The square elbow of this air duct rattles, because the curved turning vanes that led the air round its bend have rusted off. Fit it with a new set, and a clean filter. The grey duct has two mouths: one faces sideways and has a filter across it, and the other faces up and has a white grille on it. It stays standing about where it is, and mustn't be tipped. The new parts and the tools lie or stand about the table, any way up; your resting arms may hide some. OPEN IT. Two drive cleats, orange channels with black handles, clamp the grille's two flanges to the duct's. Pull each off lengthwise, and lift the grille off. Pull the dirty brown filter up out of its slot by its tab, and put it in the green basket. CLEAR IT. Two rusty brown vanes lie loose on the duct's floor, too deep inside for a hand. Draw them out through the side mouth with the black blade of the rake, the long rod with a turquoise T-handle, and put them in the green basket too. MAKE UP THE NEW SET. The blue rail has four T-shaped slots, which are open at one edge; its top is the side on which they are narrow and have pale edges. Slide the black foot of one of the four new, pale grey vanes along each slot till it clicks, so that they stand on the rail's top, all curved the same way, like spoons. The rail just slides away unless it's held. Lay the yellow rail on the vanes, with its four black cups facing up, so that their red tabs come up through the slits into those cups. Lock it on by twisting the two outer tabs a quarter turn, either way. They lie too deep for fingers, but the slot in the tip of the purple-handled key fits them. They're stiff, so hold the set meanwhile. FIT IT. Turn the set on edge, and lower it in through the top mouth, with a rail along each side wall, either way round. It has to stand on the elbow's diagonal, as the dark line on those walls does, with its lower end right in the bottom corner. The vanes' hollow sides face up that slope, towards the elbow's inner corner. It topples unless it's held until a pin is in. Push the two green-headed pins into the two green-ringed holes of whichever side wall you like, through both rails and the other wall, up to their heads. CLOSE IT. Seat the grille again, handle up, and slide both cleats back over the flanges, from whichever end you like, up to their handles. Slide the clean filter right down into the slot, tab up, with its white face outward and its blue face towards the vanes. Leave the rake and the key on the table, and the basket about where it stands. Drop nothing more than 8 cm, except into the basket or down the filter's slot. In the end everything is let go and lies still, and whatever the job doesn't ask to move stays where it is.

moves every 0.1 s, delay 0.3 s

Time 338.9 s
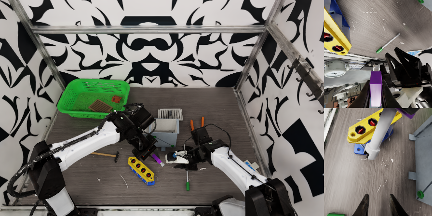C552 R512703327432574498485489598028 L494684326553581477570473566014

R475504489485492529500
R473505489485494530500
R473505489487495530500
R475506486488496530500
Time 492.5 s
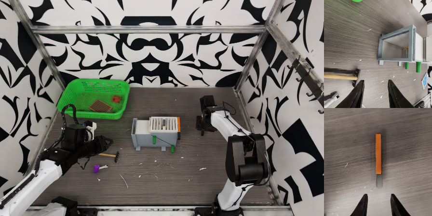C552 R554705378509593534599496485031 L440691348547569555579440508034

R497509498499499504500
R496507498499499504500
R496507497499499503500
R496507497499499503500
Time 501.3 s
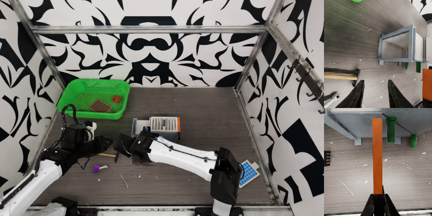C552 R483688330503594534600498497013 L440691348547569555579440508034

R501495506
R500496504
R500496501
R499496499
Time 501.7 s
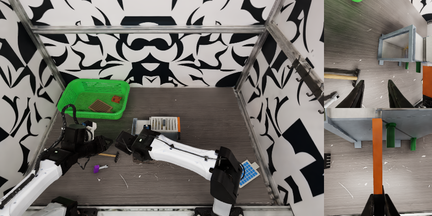C552 R484688331502594534600498498013 L440691348547569555579440508034

R500496499
R500496499
R500496499
R500496500
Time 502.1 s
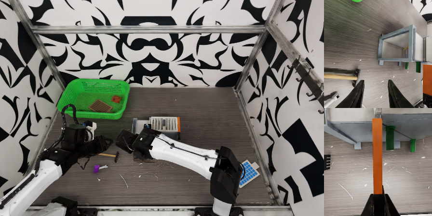C552 R484688332502594534600498498013 L440691348547569555579440508034

R499496501
R500495501
R499495501
R499495500
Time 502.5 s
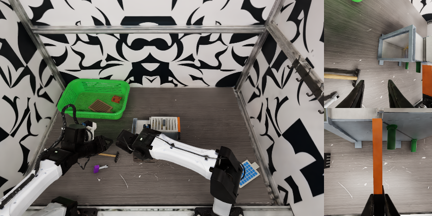C552 R484688332502594533600498500013 L440691348547569555579440508034

R500496500
R501498500
R501498499
R501498499
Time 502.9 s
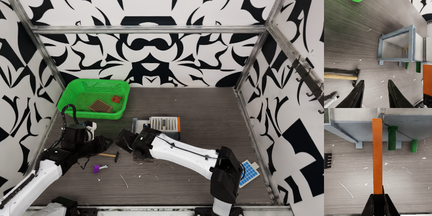C552 R483687332501594533600499500013 L440691348547569555579440508034

R501498499
hold
hold
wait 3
R500501502
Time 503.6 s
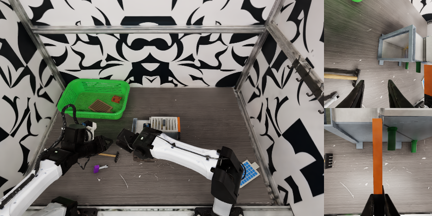C552 R484686332501594534600499500013 L440691348547569555579440508034

R500501503
R500500504500501500490
R500500506
R499501507
R499502506500502500490
R498504506
R498504506
R498505507
R498507506499502499490
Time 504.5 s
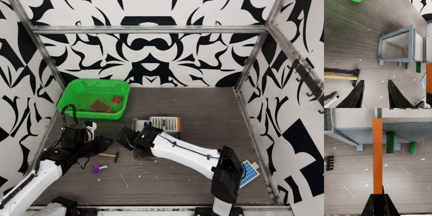C552 R484685333500594534600500499013 L440691348547569555579440508034

R498508507
R497508508
R497509510
R497509511501502498490
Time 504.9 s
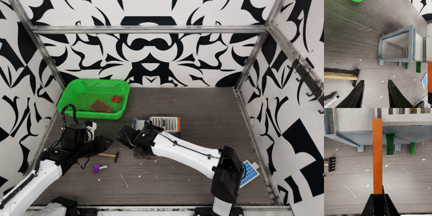C552 R484684334499594534600502498013 L440691348547569555579440508034

R498510510501502498490
R498510510501502497490
R498510510501502497490
R498510510501502497490
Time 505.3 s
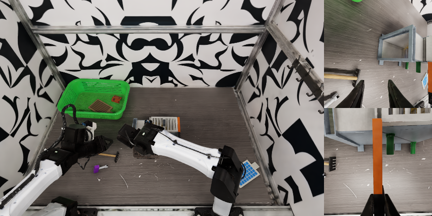C552 R484684334499594533600502497013 L440691348547569555579440508034

R498510510501502498490
R500500500500500500490
R500500500500500500490
R500497495
R500497494
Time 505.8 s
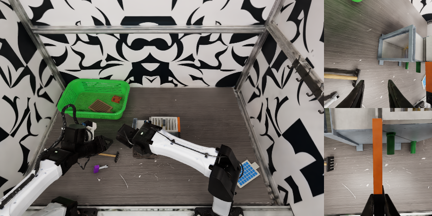C552 R483686336501595532600500496013 L440691348547569555579440508034

R500497494
R501498496501497500509
R502498497503495500500
R503498500503496500500
R503497501503496500500
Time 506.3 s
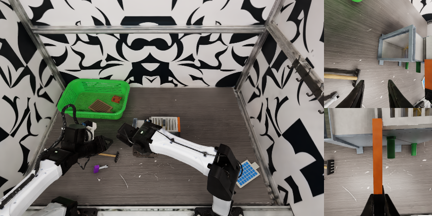C552 R483686336501595532600500496013 L440691348547569555579440508034

R503495502502497501500
R503495503501497501500
R503495503501497501500
R502495503
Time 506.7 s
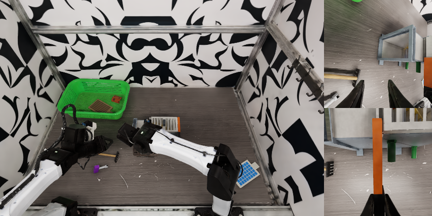C552 R483687338501594535600500497013 L440691348547569555579440508034

R501495503
R501495504
R501496505
R500496506
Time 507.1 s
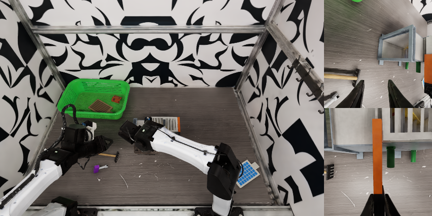C552 R484687340500594535600501498013 L440691348547569555579440508034

R500496505
R500496506
R500497506
R500497506
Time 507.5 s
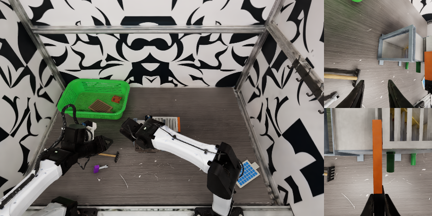C552 R484686343499593536600501499013 L440691348547569555579440508034

R500498506
R500498505
R500498506
R500498509
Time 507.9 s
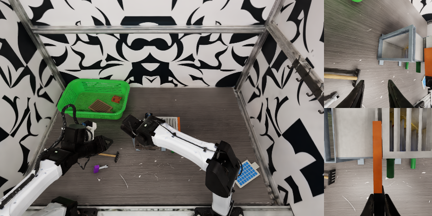C552 R484686345499593536600501499013 L440691348547569555579440508034

R500498512
R499498515
R500500500500500500500
R500500500
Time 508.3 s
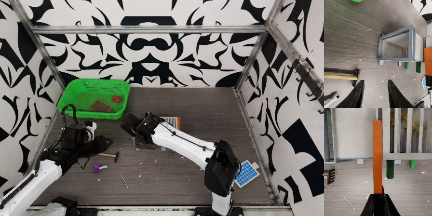C552 R484686345499594534600501500013 L440691348547569555579440508034

R501500496
R501500497
R500500499501499499500
R499500502503499500500
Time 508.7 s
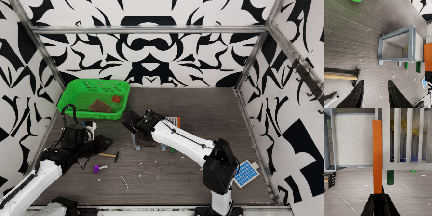C552 R484686348499594534600501499013 L440691348547569555579440508034

R499500503503500500500
R499500506503500500500
R499499508
R500499508
R500499508
R500498508
R500498507
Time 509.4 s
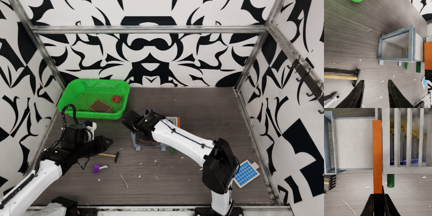C552 R484686350498593536600502498013 L440691348547569555579440508034

R500498506
R500498505
R500498505
R500498505
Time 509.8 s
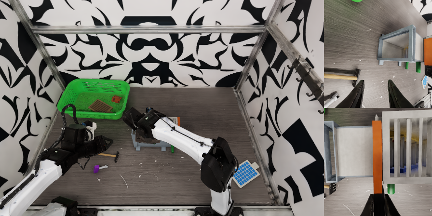C552 R484686353499593537600502498013 L440691348547569555579440508034

R500498504
R500498504
R500498503
R500498503
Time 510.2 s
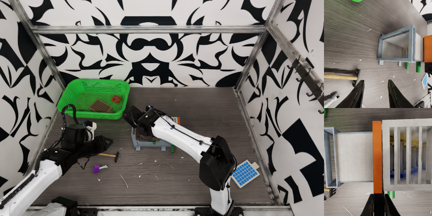C552 R484686355499593537600502498013 L440691348547569555579440508034

R500498503
R500499503
R500498503
R500498502
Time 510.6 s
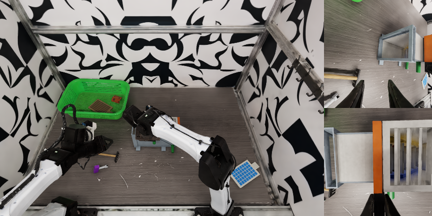C552 R484686355499593536600501498013 L440691348547569555579440508034

R500498502
R500498502
R500498502
R500499502
R500498502
R499498502
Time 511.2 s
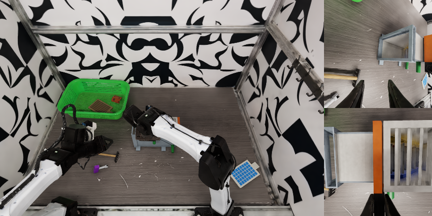C552 R484686355499593536600501499013 L440691348547569555579440508034

R499499502
R500499502
R500499502
R499499502
R500499502
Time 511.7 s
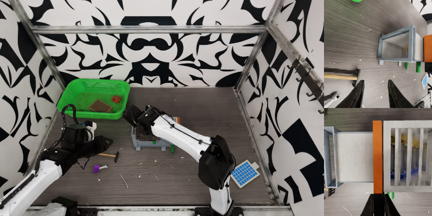C552 R484686355499593536600501500013 L440691348547569555579440508034

R499499502
R499499502
R499499498501499500517
R499500495500499499517
R499502491498498499510
R498503487497497499500
R498496485497497499500
R499490484497498499500
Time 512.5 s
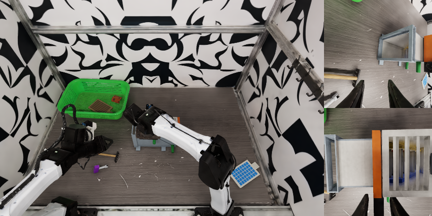C552 R484686357499592538600502498029 L440691348547569555579440508034

R499484482497498499500
R499481481496498499500
R499481481496498498500
R502485477494498497500
R504496474492497496500
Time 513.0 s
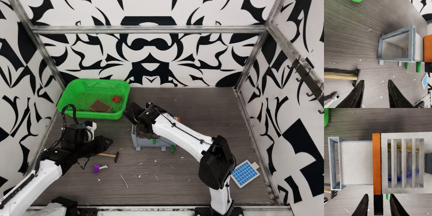C552 R484682357499592540600502498029 L440691348547569555579440508034

R504506473491497495500
R503510474491497495500
R501510475491497496500
R500509476492497497500
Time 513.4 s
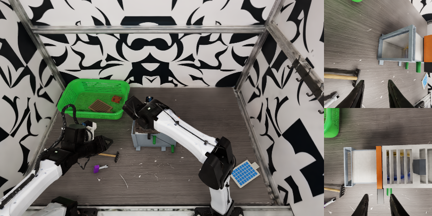C552 R484675358498590543600504498029 L440691348547569555579440508034

R499509476492497497500
R499508479493498498500
R500507484494499499500
R501506490495500499500
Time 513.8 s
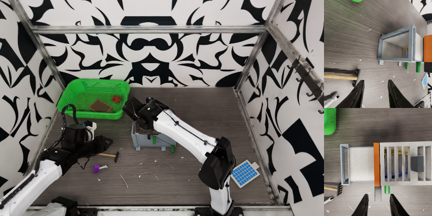C552 R484675356499591541600502499029 L440691348547569555579440508034

R502504494497500500500
R501502497
hold
R499498501
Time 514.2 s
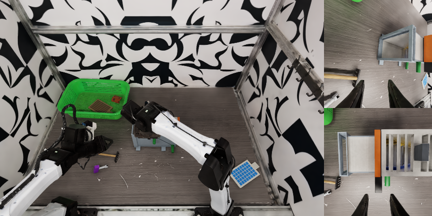C552 R484676353500593537600500500029 L440691348547569555579440508034

R499496502
R499497502
R499497502
R499497502
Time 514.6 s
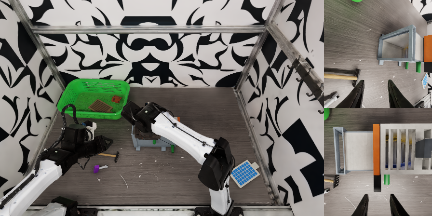C552 R484678352500594535600500500029 L440691348547569555579440508034

R499497502
R499497502
R499497501
R500497501
R500497501
R500497501
R500497501
R500498500
R500498500
R511496501496500499540
R521495502492499498540
R533494504490500498540
R544496506490502498522
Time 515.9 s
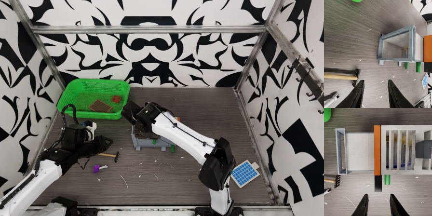C552 R484677352499593536600501500049 L440691348547569555579440508034

R548498504490503499512
R533501498492500499500
R533506495492501499500
R535509496491502499500
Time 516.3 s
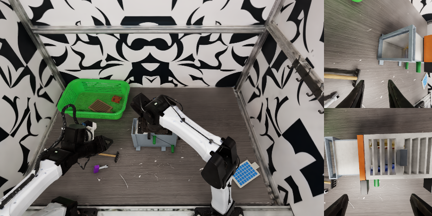C552 R493674356500595531600502496089 L440691348547569555579440508034

R542509498491503499500
R532506500493502499500
R532506497494503500500
R534508494494503500500
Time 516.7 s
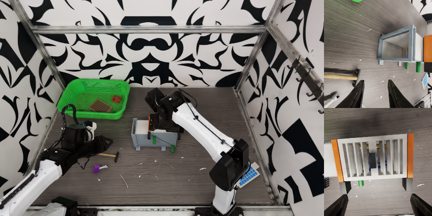C552 R505673357500596527600502492089 L440691348547569555579440508034

R541509494493505501500
R531507497495504501500
R530507496496504501500
R531510494496504501500
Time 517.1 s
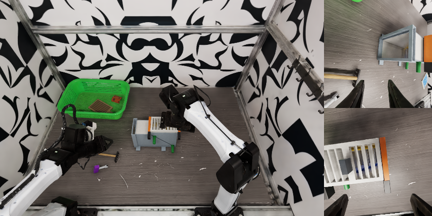C552 R518673357502597523599502484089 L440691348547569555579440508034

R539511493495505501500
R530508497496504501500
R528508495497504502500
R529511492497505502500
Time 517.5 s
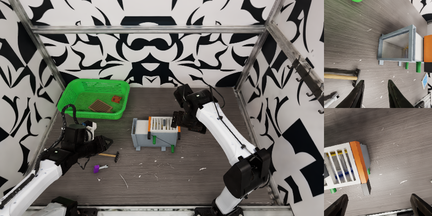C552 R530673357503598522597503476089 L440691348547569555579440508034

R537513489497507502500
R528510493497506502500
R526510493498505502500
R528513491498506502500
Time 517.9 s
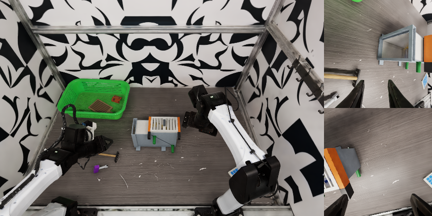C552 R539674355503598521595503470089 L440691348547569555579440508034

R536516487498508502500
R527512490498506501500
R524512490499506501500
R526515489499507501500
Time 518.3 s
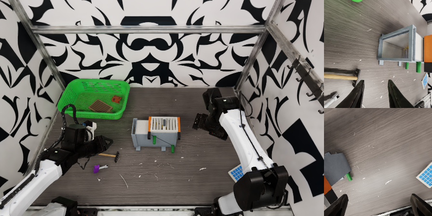C552 R550676353505598521592504461089 L440691348547569555579440508034

R534519484498510501500
R526515489498507501500
R523515489499507501500
R525518487499508501500
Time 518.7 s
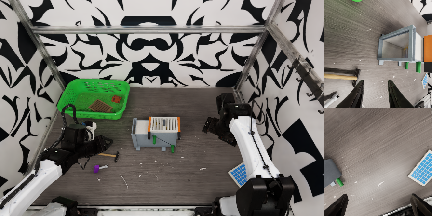C552 R561678349507598521587504451089 L440691348547569555579440508034

R531522481499511501500
R523517486499508501500
R520518487500507501500
R523521486500508500500
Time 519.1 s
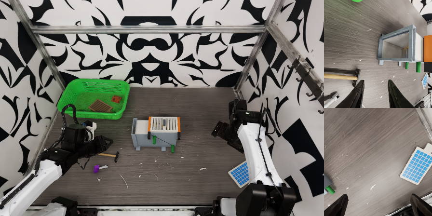C552 R571681344510597520581504441089 L440691348547569555579440508034

R529526480499511500500
R521520486499508500500
R519521488499507500500
R521525486500508499500
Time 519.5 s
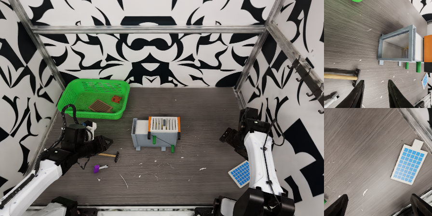C552 R581687337514597519571504430089 L440691348547569555579440508034

R526532479499512499500
R519524485499509499500
R516524490499506498500
R515524492499505498500
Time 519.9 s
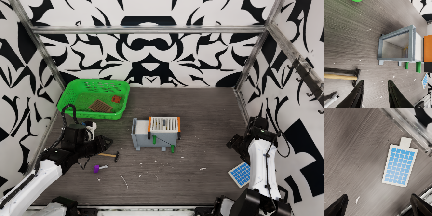C552 R586692333516597518564504424089 L440691348547569555579440508034

R514528488498506499500
R514526488498506499500
R511521492499505499500
R509518495499503499500
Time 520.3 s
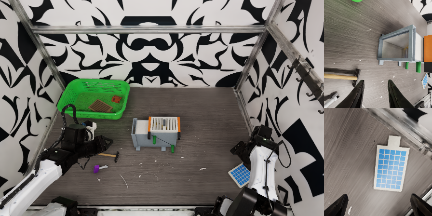C552 R592700327519597516556502417089 L440691348547569555579440508034

R506516495
R505516495498502499500
R503517494
R503516494497502500500
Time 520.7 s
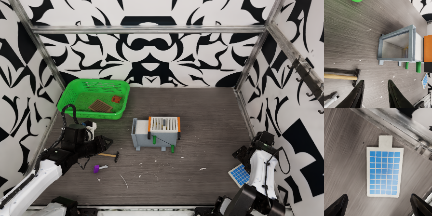C552 R594703326521597516553502415089 L440691348547569555579440508034

R504516494497502501500
R503515494498502501500
R502514494497501501500
R500512495497500502500
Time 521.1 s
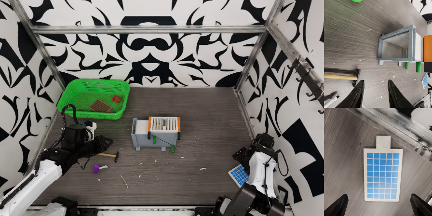C552 R595706325523596515552502414089 L440691348547569555579440508034

R500510496497500502500
R500510495497500502500
R499510495496500502500
R499509495497500502500
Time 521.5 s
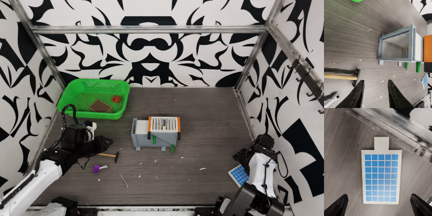C552 R596707325523596516551502414089 L440691348547569555579440508034

R499506497
R499503498
hold
hold
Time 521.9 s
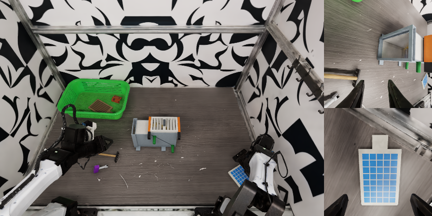C552 R596709324522597513550501414089 L440691348547569555579440508034

hold
R500503500
R501507501
R502509501
R502510502
R503509503
R503509503
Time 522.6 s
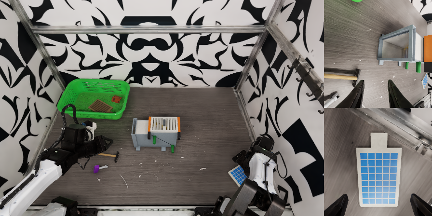C552 R596711324521597512551500414089 L440691348547569555579440508034

R504508503
R504508503500500499500
R504508504
R503509504
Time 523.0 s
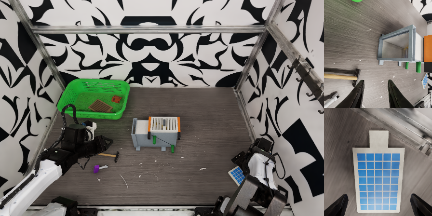C552 R596715324521597512551500414089 L440691348547569555579440508034

R503506502
R503505502
R503506503
R502505502
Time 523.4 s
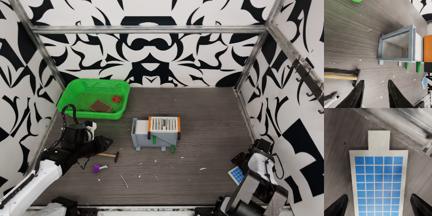C552 R597718324521597512550499414089 L440691348547569555579440508034

R502506501
R503506502
R503506502
R502504501
